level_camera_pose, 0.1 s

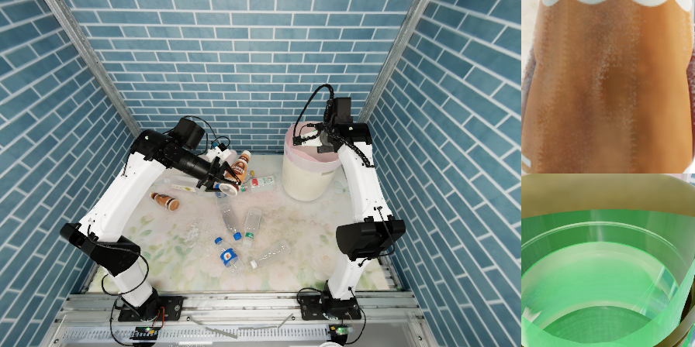R 235 456 555, 8 66 75, -14 -74 66, 59. L -81 458 332, 80 59 -10, 57 -80 -15, 56. Camera 797, 1 77 64, 100 -1 0
R559614389508566575486426566059 L480614333580559490557420485056

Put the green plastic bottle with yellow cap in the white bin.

R559609395507557581490419558040 L483609334584553492552415486036
